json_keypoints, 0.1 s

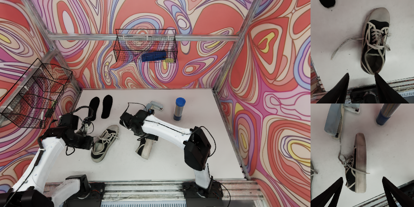R 257 -32 157, 37 -22 -90, -31 -94 10, 82. L 207 309 129, 26 -5 -97, -15 -99 1, 55. Camera -118 -57 873, 63 -1 -78, -1 -100 0
{"right": {"points": [212.2, -6.5, 265.1, 272.8, 16.1, 151.8, 240.6, -80.7, 161.6]}, "left": {"points": [176.1, 315.7, 245.2, 201.1, 272.4, 129.9, 212.3, 346.4, 128.8]}}

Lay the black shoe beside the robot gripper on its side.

{"right": {"points": [212.3, -6.5, 265.1, 272.6, 15.8, 151.6, 240.7, -80.5, 161.6]}, "left": {"points": [186.9, 312.4, 239.1, 206.8, 270.5, 122.1, 218.4, 345.5, 121.9]}}
